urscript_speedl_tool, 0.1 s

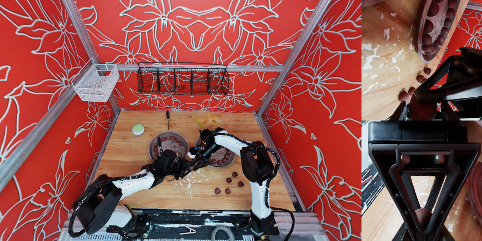R 73 762 340, -68 54 -50, -46 22 86, 29. L 59 757 335, 81 50 29, 37 -83 42, 42. Camera 861, 0 75 66, 100 -1 0

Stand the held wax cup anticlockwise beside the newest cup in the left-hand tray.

speedl(in_tool([0.000, 0.000, 0.000, 0.00, 0.00, 0.00]), a=5) # right
rq_move(194) # right
speedl(in_tool([-0.007, 0.006, -0.001, -0.04, -0.05, 0.01]), a=5) # left
rq_move(151) # left
